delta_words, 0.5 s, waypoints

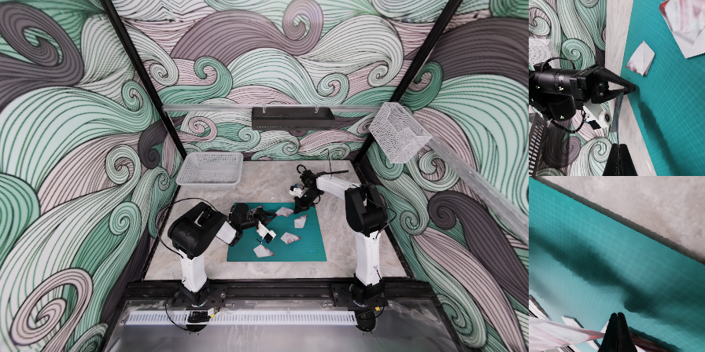R 165 774 410, -42 89 -20, 83 46 32, 0. L 46 720 365, 89 25 37, -23 97 -10, 1. Camera 800, 0 76 65, 100 0 0

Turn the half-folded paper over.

R left 8 up 5 tipaway 1 ccw 1 tipleft 1 L left 5 down 28 near 3 tipnear 1 tipleft 1 close 1
